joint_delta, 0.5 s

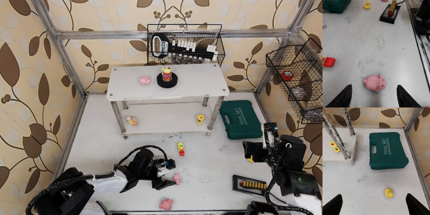R joints -10 37 43 -41 -7 -7, 241 -323 221, 82 -1 -57, -1 -100 0, 93. L joints -44 80 23 16 32 24, 172 16 71, 10 -83 -54, -99 -13 1, 65. Camera -117 51 882, 64 1 -77, -1 -100 -2

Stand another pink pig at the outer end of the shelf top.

L463718495728480481501
